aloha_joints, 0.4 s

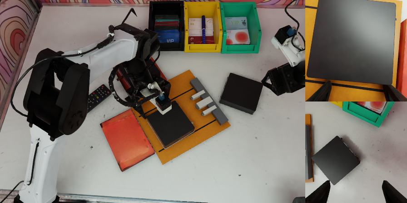R joints -6 89 63 -42 -15 -29, 360 -298 122, 43 22 -88, 44 -90 -1, 82. L joints -30 136 106 -74 28 116, 310 40 20, -42 -31 -86, -62 79 2, 79. Camera 18 3 696, 42 6 -91, 2 -100 -5
[-0.524, 2.377, 1.849, -1.285, 0.497, 2.028, 0.87, -0.104, 1.549, 1.107, -0.727, -0.259, -0.513, 0.90]

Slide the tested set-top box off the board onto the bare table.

[-0.617, 2.250, 1.665, -1.129, 0.565, 1.845, 0.88, -0.104, 1.549, 1.107, -0.727, -0.259, -0.513, 0.90]
